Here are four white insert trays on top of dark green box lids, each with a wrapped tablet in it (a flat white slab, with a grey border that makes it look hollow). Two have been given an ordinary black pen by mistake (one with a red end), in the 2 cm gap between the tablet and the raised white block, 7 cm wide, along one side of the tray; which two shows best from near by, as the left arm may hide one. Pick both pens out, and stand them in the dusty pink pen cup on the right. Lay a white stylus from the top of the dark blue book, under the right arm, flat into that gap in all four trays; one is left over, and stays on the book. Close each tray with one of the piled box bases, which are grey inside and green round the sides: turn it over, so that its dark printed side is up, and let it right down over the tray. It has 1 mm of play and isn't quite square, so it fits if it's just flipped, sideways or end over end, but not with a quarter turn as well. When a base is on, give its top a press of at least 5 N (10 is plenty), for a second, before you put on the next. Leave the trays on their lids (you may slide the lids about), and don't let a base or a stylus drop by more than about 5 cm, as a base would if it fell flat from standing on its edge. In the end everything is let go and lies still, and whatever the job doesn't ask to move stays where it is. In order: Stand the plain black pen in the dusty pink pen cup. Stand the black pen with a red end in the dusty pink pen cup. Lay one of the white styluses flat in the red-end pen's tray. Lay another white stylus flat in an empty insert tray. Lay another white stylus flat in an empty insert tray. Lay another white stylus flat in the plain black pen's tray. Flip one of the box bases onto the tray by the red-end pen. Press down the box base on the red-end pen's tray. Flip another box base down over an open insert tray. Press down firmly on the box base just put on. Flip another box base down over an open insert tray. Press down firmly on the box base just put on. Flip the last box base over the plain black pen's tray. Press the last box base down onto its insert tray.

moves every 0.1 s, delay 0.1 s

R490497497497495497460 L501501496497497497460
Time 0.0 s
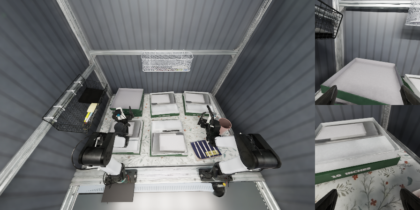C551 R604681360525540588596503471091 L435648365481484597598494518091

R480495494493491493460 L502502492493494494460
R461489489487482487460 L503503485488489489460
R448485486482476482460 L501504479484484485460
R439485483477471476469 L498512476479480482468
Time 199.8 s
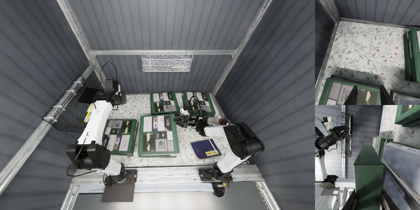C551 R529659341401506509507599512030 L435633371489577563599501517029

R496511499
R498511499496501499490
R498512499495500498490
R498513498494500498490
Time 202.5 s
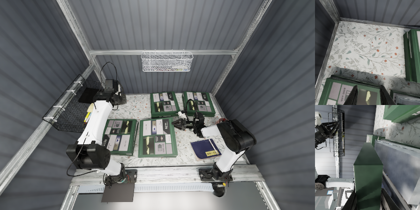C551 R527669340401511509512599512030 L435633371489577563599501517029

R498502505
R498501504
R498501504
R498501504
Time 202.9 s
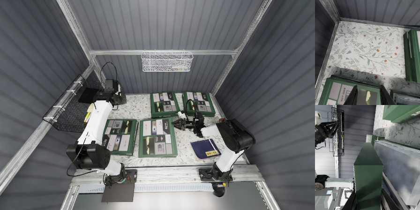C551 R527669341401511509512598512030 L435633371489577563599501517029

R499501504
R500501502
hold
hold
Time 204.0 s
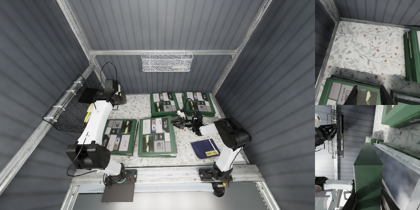C551 R526670344401512509513598512030 L435633371489577563599501517029

R504502508497503500490
R505505508495504500490
R505507509494504500490
R505507509494504500490
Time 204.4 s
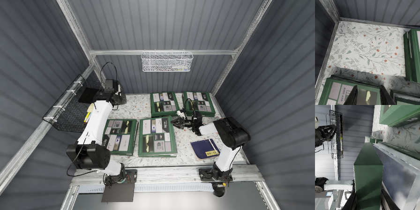C551 R526671344401512509513599510030 L435633371489577563599501517029

R505505508496504500490
R505503508497503500490
R505502508498503500490
R505502508498503500490
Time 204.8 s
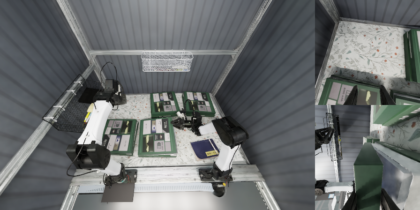C551 R527674345401513509514599505030 L435633371489577563599501517029

R506502507498502500490
R507502507
R510501506499501500490
R512500506
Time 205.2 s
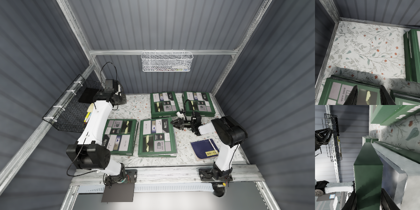C551 R527675345401514509514599502030 L435633371489577563599501517029

R514500505
R515499504
R513501503
R511503503501500501490
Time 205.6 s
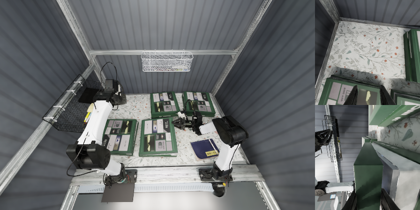C551 R530676346401514509514599502030 L435633371489577563599501517029

R509504502
R508506502501500502490
R507502501
R506500501
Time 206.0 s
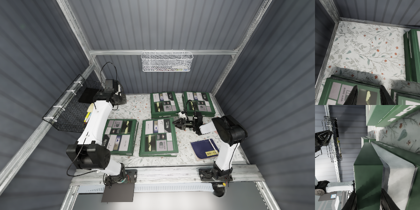C551 R531677346401513509513599501030 L435633371489577563599501517029

R506500501
R506500501
R506500501
R506500501
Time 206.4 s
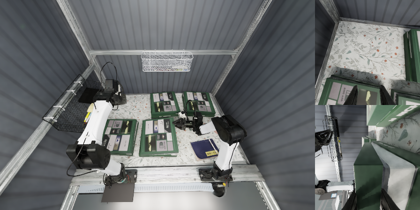C551 R531677346401512509513599501030 L435633371489577563599501517029

R505500501
R503500500
R502500500
R502501500
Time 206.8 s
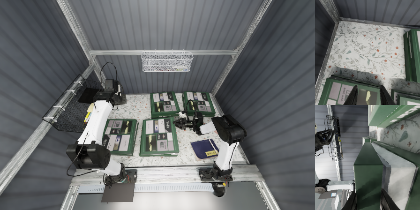C551 R532677346401511508512599503030 L435633371489577563599501517029

R502502500
R501502500
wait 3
R502502501499501499514
R504502501499501499507
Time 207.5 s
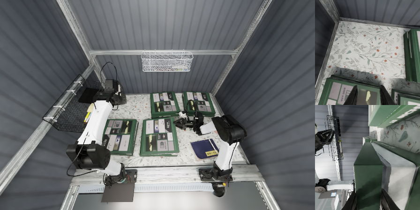C551 R532677346401511509512599503030 L435633371489577563599501517029

R506501502499501499506
R508504502496501499500
R507504501496501499500
R506504501496500499500
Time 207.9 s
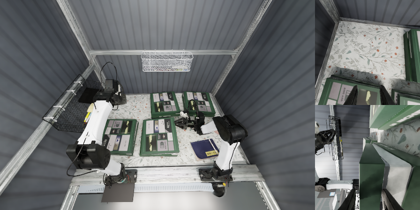C551 R535677347401511510511599506037 L435633371489577563599501517029

R506503501496500499500
R503501500497498500500
R501498498497497500500
R501495498497497500500
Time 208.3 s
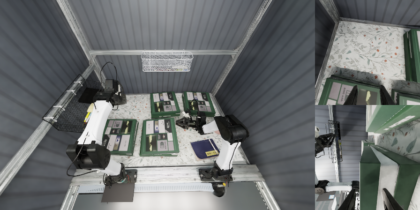C551 R538678349402512513513599504037 L435633371489577563599501517029

R500482498497496501500
R498468498498496501500
R496451498500495501500
R494441497502495500500
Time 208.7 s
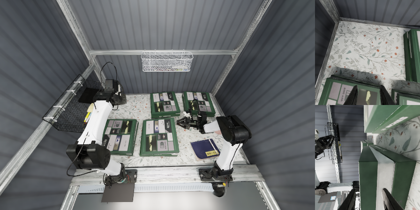C551 R540676349402514513514599502037 L435633371489577563599501517029

R492451494501494498500
R490466490500493495500
R487483486499492492500
R485492483499491489500
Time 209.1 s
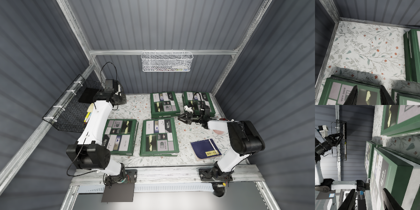C551 R540662351402515512516598510037 L435633371489577563599501517029

R476495477504488481500
R470494472510485474500
R465493466515481466500
R466495461518479460500
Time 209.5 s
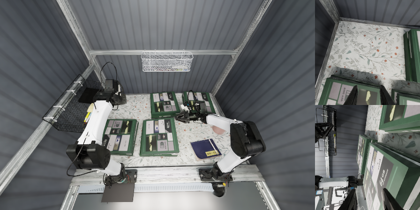C551 R533661348405532504532593521037 L435633371489577563599501517029

R469501459518479456500
R473505458519479454500
R477510459519480453500
R479512463520481452500
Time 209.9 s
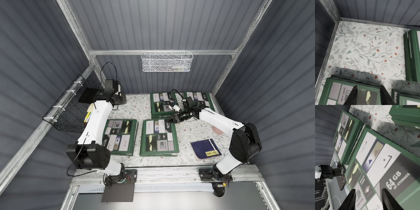C551 R519659339424565496555566551037 L435633371489577563599501517029

R484517468519483454500
R488522472517486455500
R496521477514489460500
R499514482513492466500
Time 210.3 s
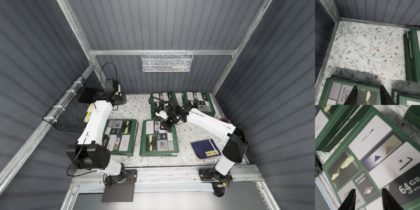C551 R507663329460591503560524577037 L435633371489577563599501517029

R504516486510494474500
R505520488508496479500
R507522490505498485500
R506521492502499490500
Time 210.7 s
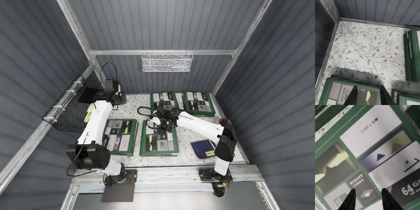C551 R505668327476597510557506582037 L435633371489577563599501517029

R505515491500500494500
R503508492500500496500
R501503492499500497500
R501502491499500497500
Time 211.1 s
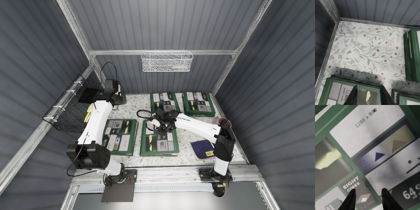C551 R507672327480597512557501582037 L435633371489577563599501517029

R501502490498500497500
R501502490498500497500
R502502490498500497500
R502502492498500497500
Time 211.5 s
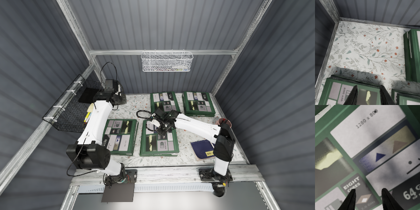C551 R506672326481597512556501583037 L435633371489577563599501517029

R502501495
R502501498
hold
R499498501
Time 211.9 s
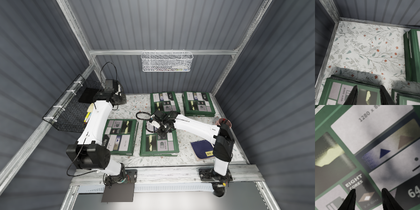C551 R507673325483598511557500582037 L435633371489577563599501517029

R498497501
R498497501
R498497501
R498497501
R498498501
R499498501
hold
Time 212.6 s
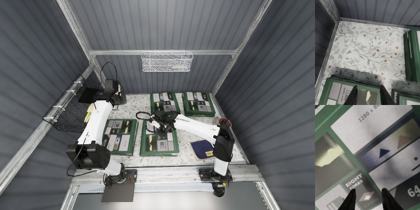C551 R507672325483598511557501582037 L435633371489577562599501517029

hold
R511500501
R522501501
R534504500
R539502501
R527499503502500503500
R512500503503499504500
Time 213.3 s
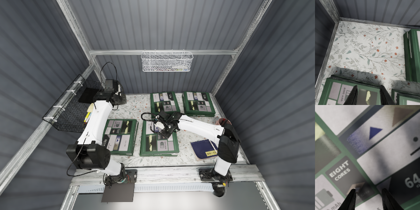C551 R516676324487599510558500581037 L435633371489577562599501517029

R503503501502498503500
R503506498501498503500
R506507496
R508511495
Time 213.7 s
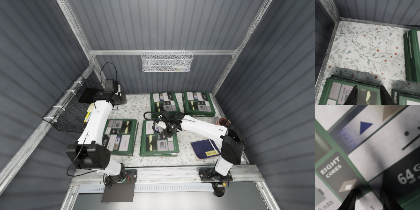C551 R518676325485598512558499581037 L435633371489577562599501517029

R509514494
R511518492
R512519491
R510515493
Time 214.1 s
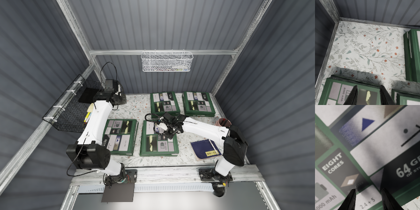C551 R521681323485598512558499582037 L435633371489577562599501517029

R508511495
R509513495
R511516494
R513520492
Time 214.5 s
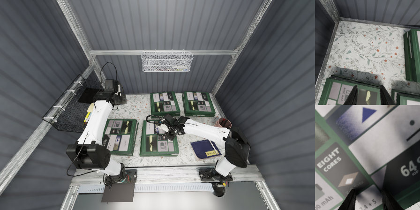C551 R521681323482597513558499582037 L435633371489577562599501517029

R515524491498499498500
R517528489497499496500
R519531488496499495500
R520535487495499494500
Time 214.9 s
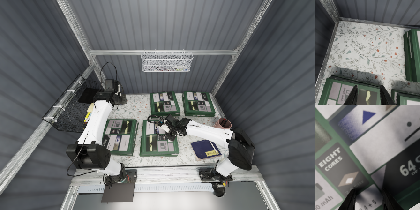C551 R521681323477596517557500582037 L435633371489577562599501517029

R520535487494499493500
R520535487493499492500
R521535486493499491500
R521535486493499491500
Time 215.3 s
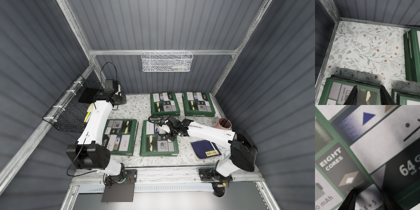C551 R521681323475595518557500582037 L435633371489577562599501517029

R521535486493499490500
R520535486492499490500
R521535486492499490500
R521535486492499490500
R521535486492499490500
R521535486492499490500
R521535486492499490500
R520535486492499490500
R506518495492499490500
R491501504492499490500
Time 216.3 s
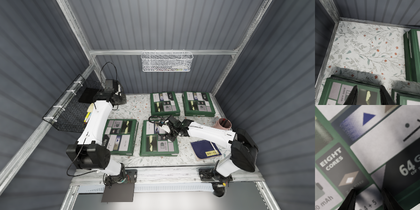C551 R521681323475595518557500582037 L435633371489577562599501517029

R490487505493499491500
R491474507497500496500
R500468500
R506471495498500497500
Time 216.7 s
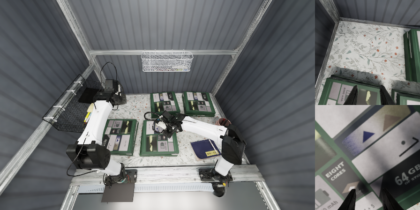C551 R516677327480597513557500582037 L435633371489577562599501517029

R509467493498500497500
R508459493498500497500
R507467494
R507480494
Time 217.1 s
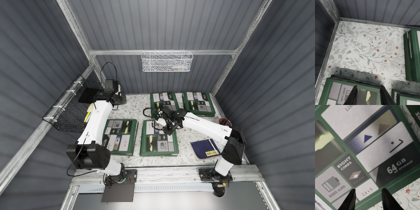C551 R516664327481597513557500582037 L435633371489577562599501517029

R509496492498500497500
R509499493498500498500
R506498495
R504498497
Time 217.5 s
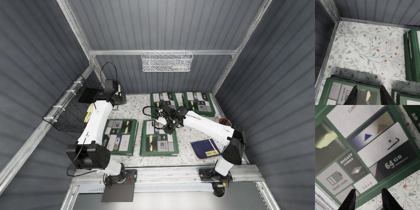C551 R517663326483598512557500582037 L435633371489577562599501517029

R503498497
R503498497
R503498498
R501498499
hold
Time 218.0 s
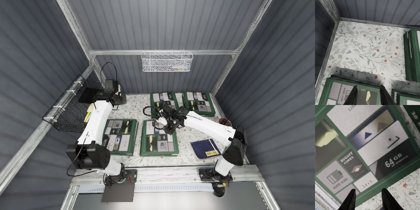C551 R518663325483598512557500582037 L435633371489577562599501517029

hold
hold
hold
hold
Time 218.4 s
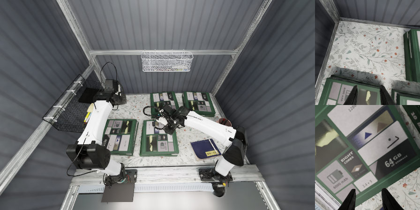C551 R518663325483598512557500582037 L435633371489577562599501517029

hold
hold
hold
hold
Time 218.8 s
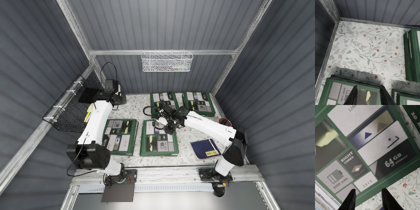C551 R518663325483598512557500582037 L435633371489577562599501517029

hold
hold
hold
hold
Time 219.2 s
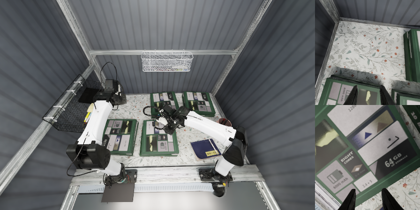C551 R518663325483598512557500582037 L435633371489577562599501517029

done
